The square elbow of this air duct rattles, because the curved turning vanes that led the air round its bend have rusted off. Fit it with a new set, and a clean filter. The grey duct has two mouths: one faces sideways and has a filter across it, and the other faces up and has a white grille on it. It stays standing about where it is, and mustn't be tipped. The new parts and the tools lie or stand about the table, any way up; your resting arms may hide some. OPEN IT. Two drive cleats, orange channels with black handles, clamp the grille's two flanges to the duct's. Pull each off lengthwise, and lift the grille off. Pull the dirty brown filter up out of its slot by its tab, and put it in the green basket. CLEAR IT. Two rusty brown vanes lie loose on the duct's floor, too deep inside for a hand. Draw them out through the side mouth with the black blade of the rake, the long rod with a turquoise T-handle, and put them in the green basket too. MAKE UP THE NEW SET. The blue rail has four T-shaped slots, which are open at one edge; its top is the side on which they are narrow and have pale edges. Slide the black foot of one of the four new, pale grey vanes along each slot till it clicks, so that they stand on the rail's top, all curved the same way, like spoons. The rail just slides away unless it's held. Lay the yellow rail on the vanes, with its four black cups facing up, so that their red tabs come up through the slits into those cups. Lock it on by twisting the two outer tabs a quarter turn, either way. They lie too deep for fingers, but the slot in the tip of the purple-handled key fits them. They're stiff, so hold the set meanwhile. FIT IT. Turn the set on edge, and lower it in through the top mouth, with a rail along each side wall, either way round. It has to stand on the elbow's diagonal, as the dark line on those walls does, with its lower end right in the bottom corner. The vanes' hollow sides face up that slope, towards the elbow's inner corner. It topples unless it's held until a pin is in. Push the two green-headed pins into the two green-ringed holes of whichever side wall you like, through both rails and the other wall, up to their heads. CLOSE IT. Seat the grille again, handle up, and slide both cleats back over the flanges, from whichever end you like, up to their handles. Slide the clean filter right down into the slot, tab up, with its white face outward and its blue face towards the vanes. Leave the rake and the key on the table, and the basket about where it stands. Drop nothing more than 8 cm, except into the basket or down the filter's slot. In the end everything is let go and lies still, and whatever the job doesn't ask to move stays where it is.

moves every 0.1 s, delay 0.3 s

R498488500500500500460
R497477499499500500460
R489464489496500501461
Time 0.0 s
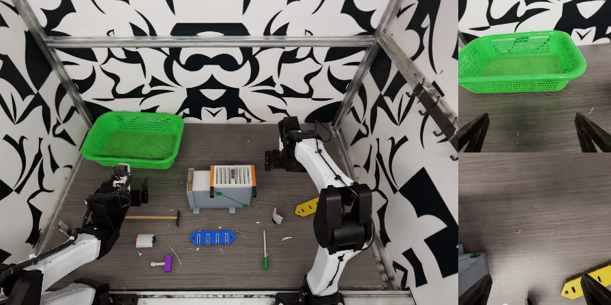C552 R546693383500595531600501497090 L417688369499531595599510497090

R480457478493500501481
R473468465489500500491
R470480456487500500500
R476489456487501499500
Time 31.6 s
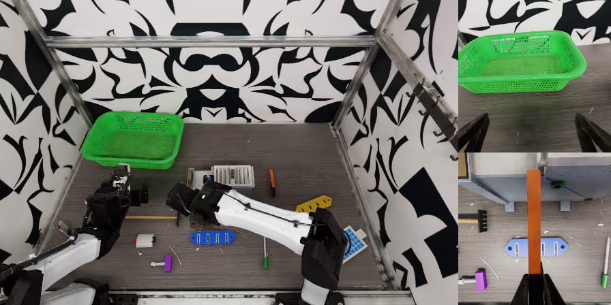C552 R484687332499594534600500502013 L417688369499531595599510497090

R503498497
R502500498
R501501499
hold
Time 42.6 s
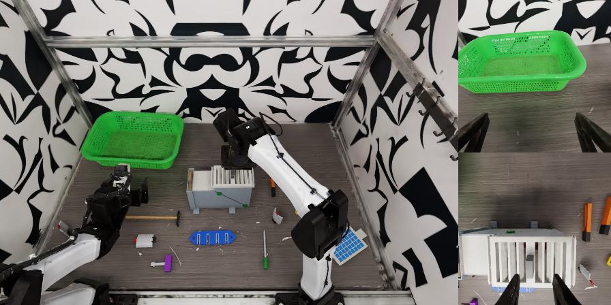C552 R504670370496594535600503503032 L417688369499531595599510497090

R495498493500501497500
R497498495500501497500
R500497498500502497500
R501497500501502498500
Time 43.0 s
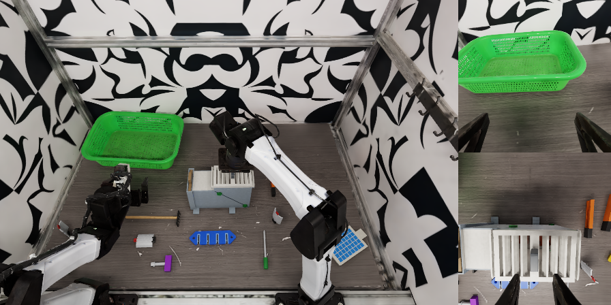C552 R502670367496594534600503504032 L417688369499531595599510497090

R501498500501502498500
R501499500501502498500
R501499500501502498500
hold
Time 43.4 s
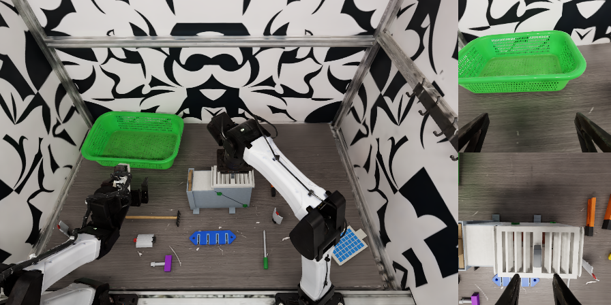C552 R501670366496594534600502505032 L417688369499531595599510497090

hold
hold
hold
hold
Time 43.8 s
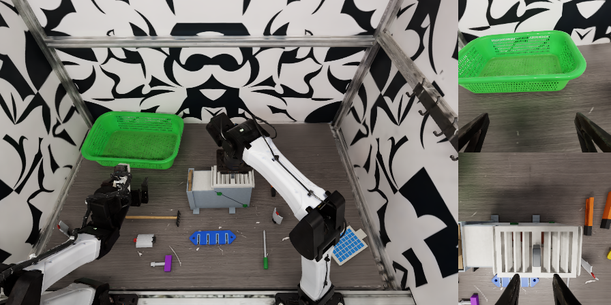C552 R501670366498594534600501504032 L417688369499531595599510497090

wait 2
R501507503500500500500
R502514505499501499500
R502515505
R502518506
R502519507
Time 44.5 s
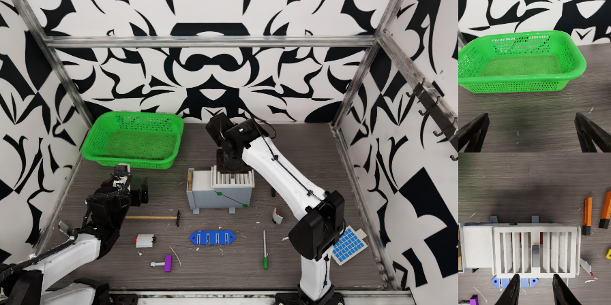C552 R501670366499594534600500503032 L417688369499531595599510497090

R502518507
R501515507
R501512507
R501512507
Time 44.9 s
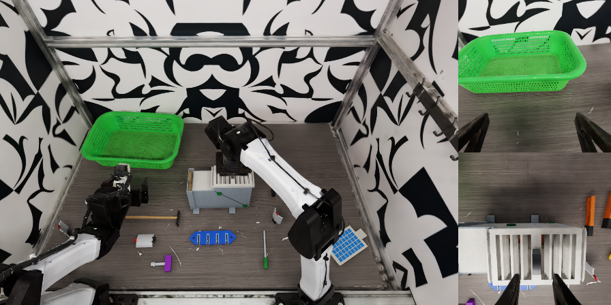C552 R501674367500594533600499503032 L417688369499531595599510497090

R502514506
R503514505
R503512506
R503509505
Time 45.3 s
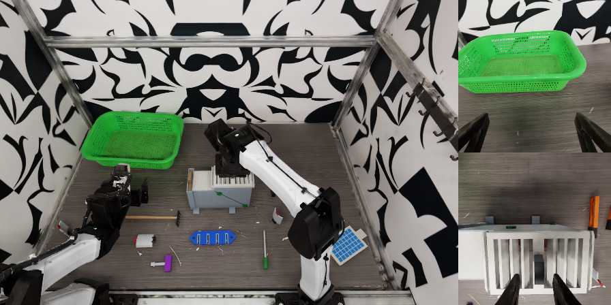C552 R500678367500594533600499503032 L417688369499531595599510497090

R503506505
R504505504
R504505503
R504505503
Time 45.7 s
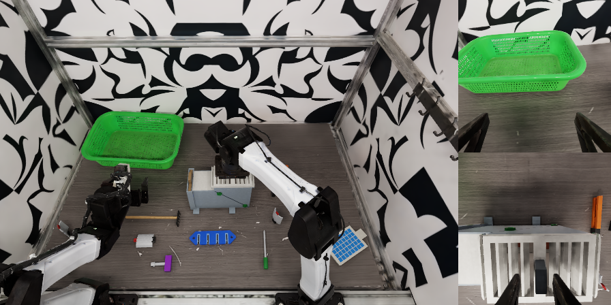C552 R500679368500594534600499503032 L417688369499531595599510497090

R505505503
R504504502
R502502501
hold
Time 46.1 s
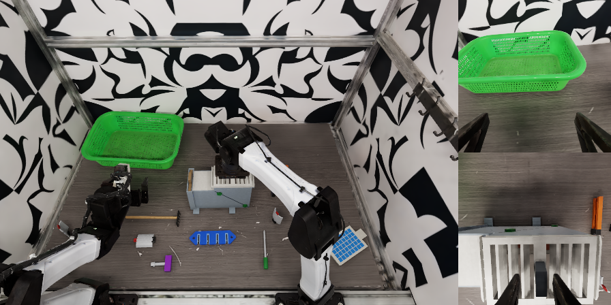C552 R500680368500594534600500502032 L417688369499531595599510497090

hold
hold
hold
hold
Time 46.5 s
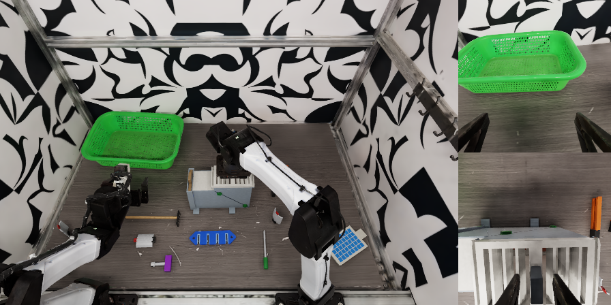C552 R501681369500594534600499502032 L417688369499531595599510497090

R500499499500500500468
R500499499500500500468
R500500499500500500488
R499499499500500500490
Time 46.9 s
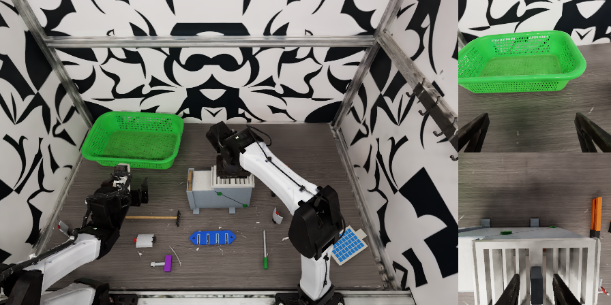C552 R501681369500594534600499502022 L417688369499531595599510497090

R500500499500500500490
R500499500500500500490
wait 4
R500495499
R500490499
R499483501501499501490
R498476504
R501470518502499502490
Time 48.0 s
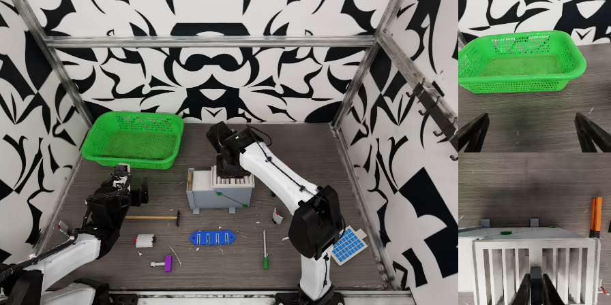C552 R501681369500594534600499502011 L417688369499531595599510497090

R505467530503499501490
R511481539
R516496540500500498490
R516508535498499497490
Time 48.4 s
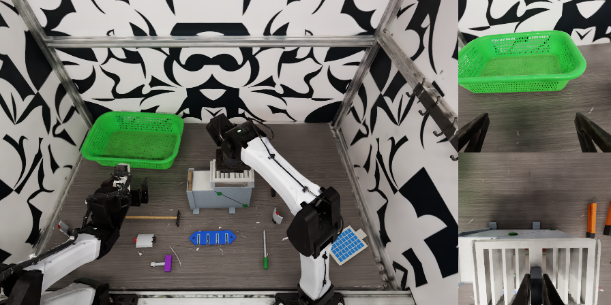C552 R501671374497593538600502503011 L417688369500531595599510497090

R512519532497498497490
R509523532498498498490
R507524531498498499490
R505528532
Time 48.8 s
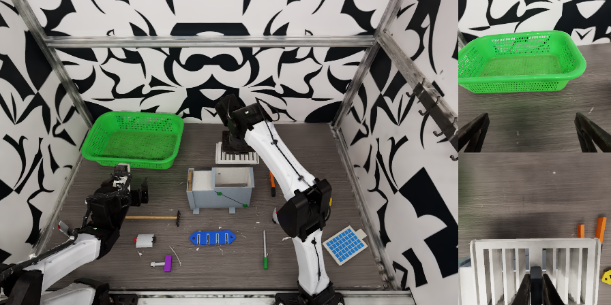C552 R506670387500592539600500501011 L417688369500531595599510497090

R503530532499498500490
R502531530
R500535530500498501490
R500537528
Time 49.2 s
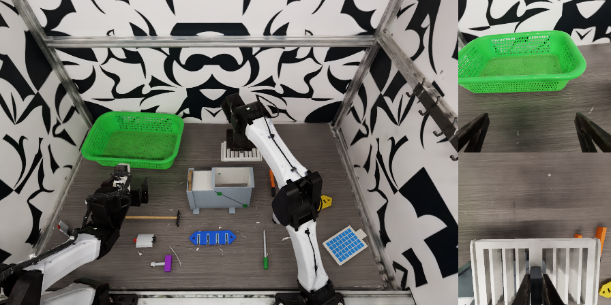C552 R510679394502594535600497501011 L417688369500531595599510497090

R499536527501499502490
R499541524500499502490
R497545523
R497544520
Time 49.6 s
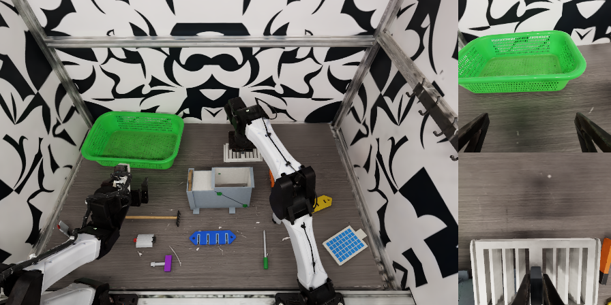C552 R511689401503594533600496501011 L417688369500531595599510497090

R497532516
R496526515502499503490
R495522514503499503490
R496523512503499503490
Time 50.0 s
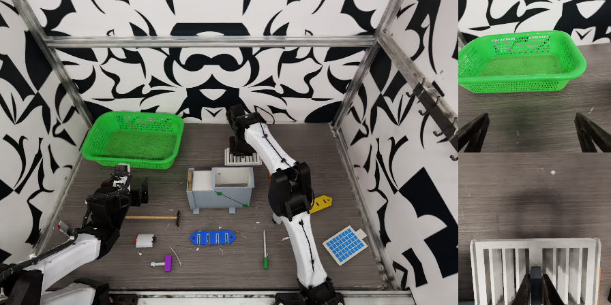C552 R512702405504595531600496502011 L417688369500531595599510497090

R497525510502500502490
R497522509
R497515510503500503490
R497514509502500502490
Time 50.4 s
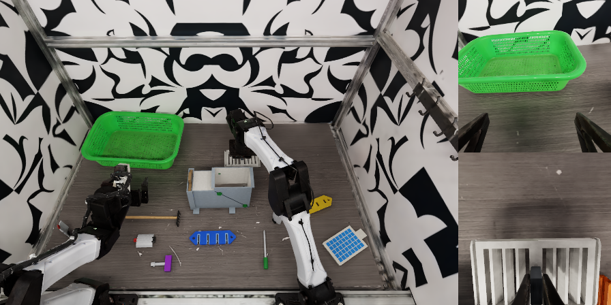C552 R512709407502595532600497502011 L417688369500531595599510497090

R498514507
R498512507
R498514506
R499515505
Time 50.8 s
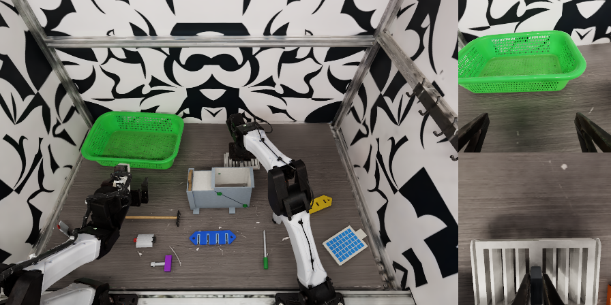C552 R511712408502595533600497502011 L417688369500531595599510497090

R499513504
R499511504
R499510504
R499509504
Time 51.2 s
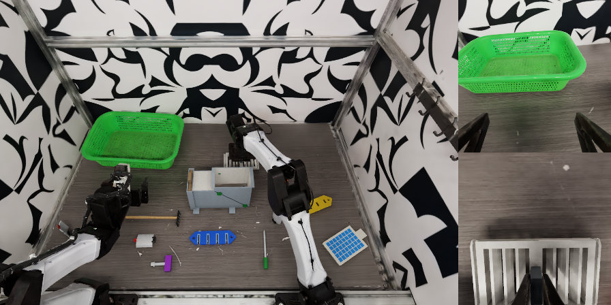C552 R511714409502594534600498502011 L417688369500531595599510497090

R499508504
R499508504
R500507503
R500503503
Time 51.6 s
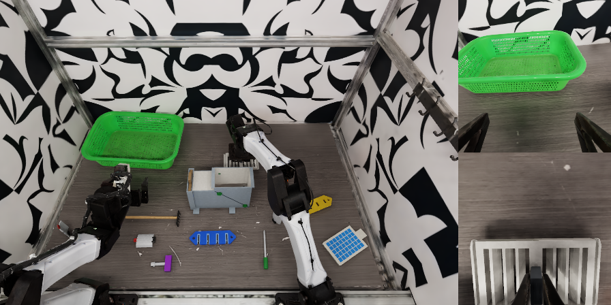C552 R511714409501594534600498502011 L417688369500531595599510497090

R499499502
hold
hold
hold
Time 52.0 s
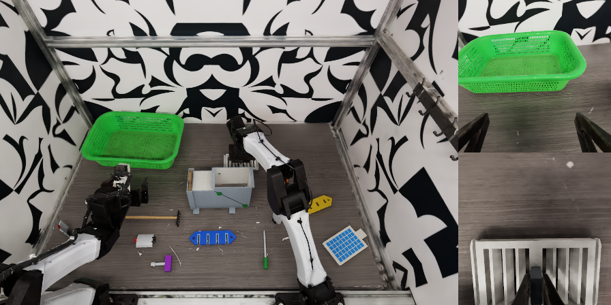C552 R511716410501594533600498502011 L417688369500531595599510497090

R499499500501500500522
R499499500501500501522
R500500499500500500518
R500500497
R501499498
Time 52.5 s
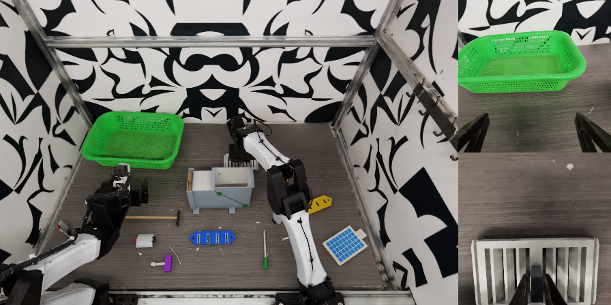C552 R511716410501594534600499502023 L417688369500531595599510497090

R501499498
R501499498
R501499498
R500499498
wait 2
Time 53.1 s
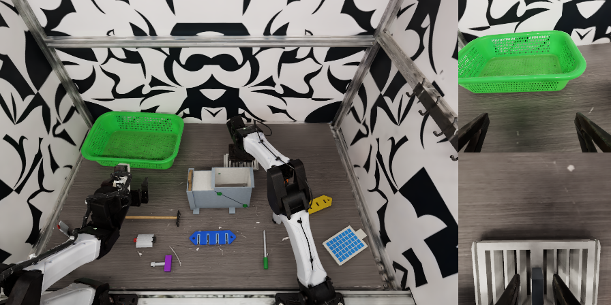C552 R511716410500594534600499502032 L417688369500531595599510497090

R500498501
R500498501
R500498501
R500498502
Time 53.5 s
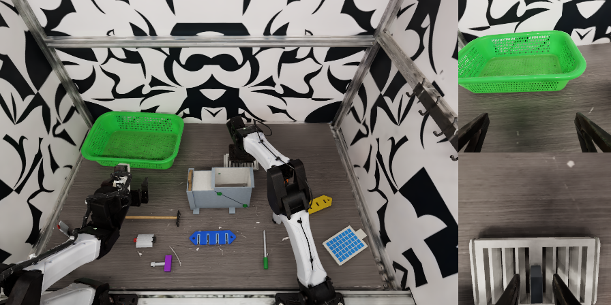C552 R511717409501594533600498502032 L417688369500531595599510497090

R500498501
R499498501
R499498501
R500498501
R500498502
R500498501
R499498501
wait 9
R499486498 L507492501498501499460
R498473494 L514485503497502498460
R506464488500498500500 L526477503495502497460
R517459481498497500500 L534474503493501496479
R522459477497496500500 L532481500491499497488
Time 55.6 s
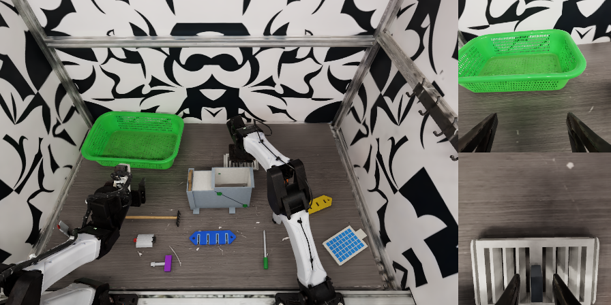C552 R511715410501594534600499502032 L419688369501533594599510495051

R526466473495493499500 L530490496489496498500
R530476469494492498500 L529497493487494499500
R530483466493490497500 L532500493486493499500
R528484464493490498500 L531501492488491500500
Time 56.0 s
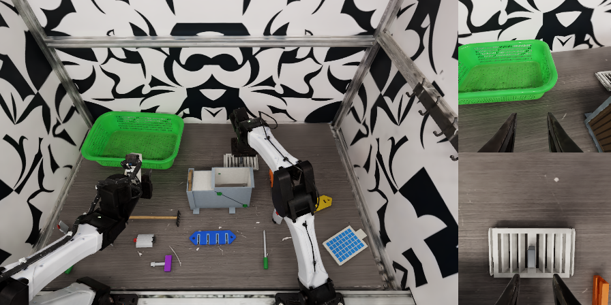C552 R514700407499593536600500505032 L432677371508535593599505489030

R526481465495489499500 L529501490490489500500
R527481465495489499500 L528502489491488501500
R527483463496489500500 L527502488494487500500
R527485462496489500500 L527501488496487500500
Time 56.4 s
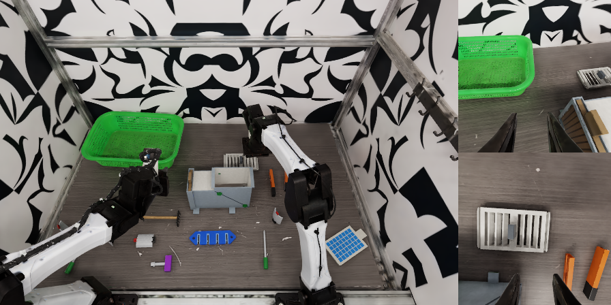C552 R524693398499594533599498512032 L448675369509544589599502489030

R525488461495489500500 L525502488497487500500
R524489461496489501500 L518504491498489500500
R523492459496489501500 L512506494499490501500
R522495458496490501500 L507508495499492501500
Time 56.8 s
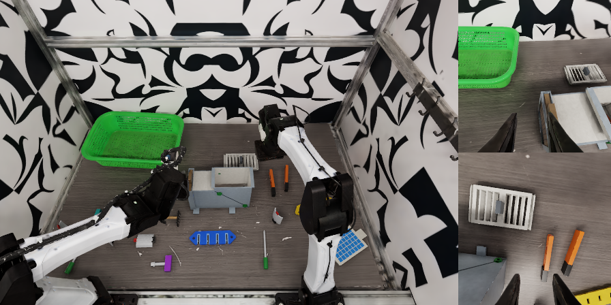C552 R533687390497595532598497518032 L460675365506549587600500493030

R521495458497490502500 L503505498500494502500
R520497457498490502500 L498501500500495502500
R519499457497490502500 L495498501501495502500
R517500456498490503500 L495498501501496502500
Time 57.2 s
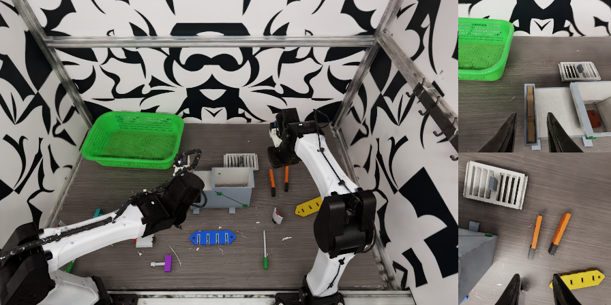C552 R543681378495595532597497526032 L467678363502551586600499498030

R516502456499489503500 L495499501501496502500
R515505454498490504500 L496499501501497502500
R512506457500490504500 L497499501500497502500
R507508463500491504500
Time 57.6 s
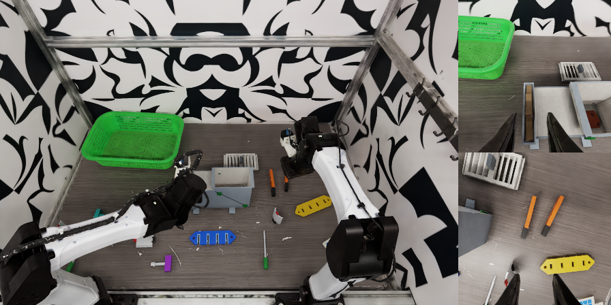C552 R550679368493594533595497531032 L467677363501550586600499500030

R503510467499491504500
R501510474499492504500
R501510478499493504500
R498510483498495504500
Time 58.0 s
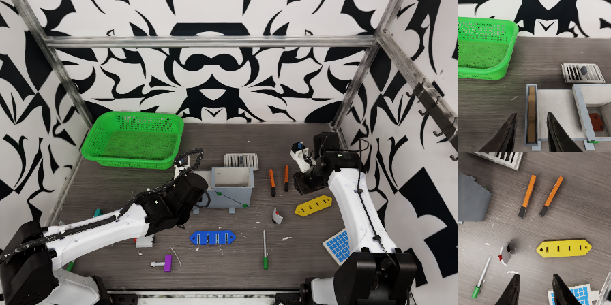C552 R556678355489593535593497536032 L466677363498550587600500503030

R497509486499495504500
R497509487499496504500
R498510486500496504500
R498509487501497503500
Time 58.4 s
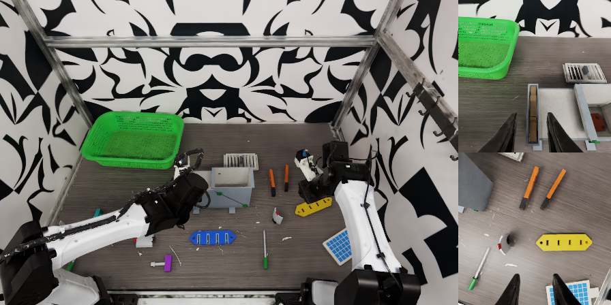C552 R558679351487592536592497539032 L466677363497550586600501503030

R498508488501496503500
R498508489501496504500
R498508492500497504500
R496508494499497504500
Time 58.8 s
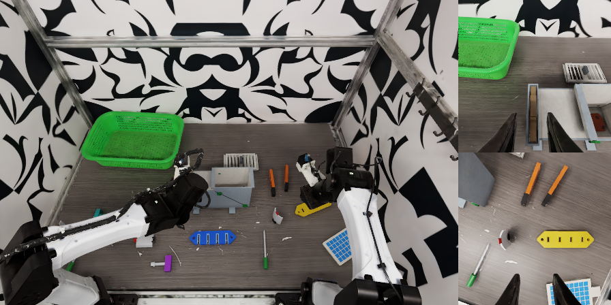C552 R559680347486591538591497540032 L466677363497550586600501503030

R494507496499497503500
R494507497499497503500
R494508497498498503500
R494508496498498503500
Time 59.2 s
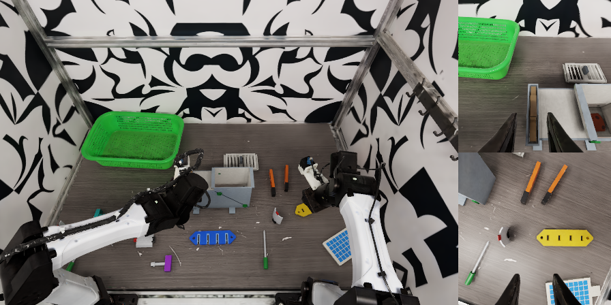C552 R560680346485591539591497541032 L466677363497550586600501503030

R495507497498498503500
R497504498
R498501499
hold
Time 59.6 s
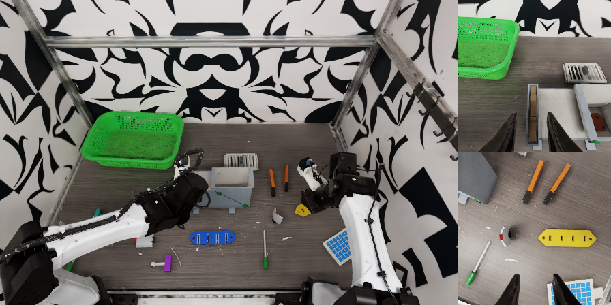C552 R559681345484591538591498542032 L466677363497550586600501503030

hold
hold
hold
L499506505
